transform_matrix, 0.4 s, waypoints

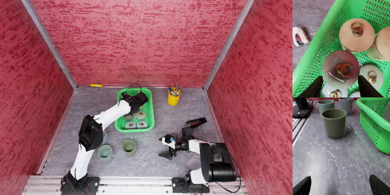R 196 -151 60, 7 91 -41, 100 -9 -2, 88. L 428 70 126, 47 31 -83, 51 -86 -3, 57. Camera -96 -51 923, 62 0 -78, 1 -100 1
right matrix: 0.050 0.996 0.074 0.196 0.403 -0.088 0.911 -0.151 0.914 -0.015 -0.406 0.060; gripper: 0.088
left matrix: 0.720 0.506 0.475 0.428 0.404 -0.862 0.306 0.070 0.564 -0.028 -0.825 0.126; gripper: 0.057

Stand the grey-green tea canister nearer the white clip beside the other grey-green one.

right gripper: 0.089
left matrix: 0.720 0.505 0.476 0.428 0.408 -0.863 0.299 0.068 0.562 -0.021 -0.827 0.128; gripper: 0.088
